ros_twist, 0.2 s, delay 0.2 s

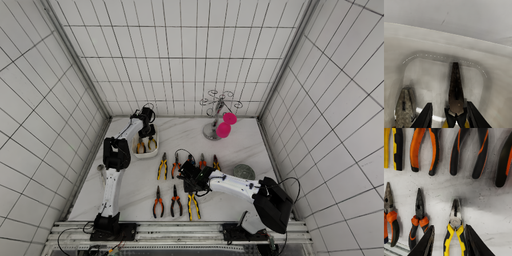R 193 -50 75, 23 24 -94, 16 -96 -21, 41. L 553 235 35, 31 9 -95, 33 -94 2, 41. Camera -116 -55 899, 65 0 -76, 0 -100 0

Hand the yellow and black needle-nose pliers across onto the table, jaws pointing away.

right_twist: {linear: {x: 0.000, y: 0.002, z: 0.027}, angular: {x: 0.04, y: -0.04, z: 0.00}}
right_gripper: {position: 0.042}
left_twist: {linear: {x: 0.004, y: 0.000, z: -0.010}, angular: {x: 0.00, y: 0.00, z: 0.00}}
left_gripper: {position: 0.042}
